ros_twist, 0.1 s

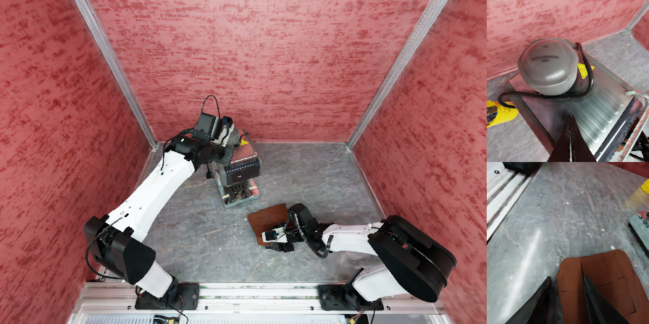R 179 -42 29, 2 76 -64, 96 16 22, 40. L 409 117 288, 62 -28 -73, -41 -91 0, 0. Camera -53 59 798, 64 0 -77, 0 -100 1

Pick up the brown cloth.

right_twist: {linear: {x: 0.007, y: 0.002, z: -0.002}, angular: {x: -0.01, y: -0.03, z: -0.01}}
right_gripper: {position: 0.040}
left_twist: {linear: {x: 0.000, y: 0.000, z: 0.000}, angular: {x: 0.00, y: 0.00, z: 0.00}}
left_gripper: {position: 0.000}
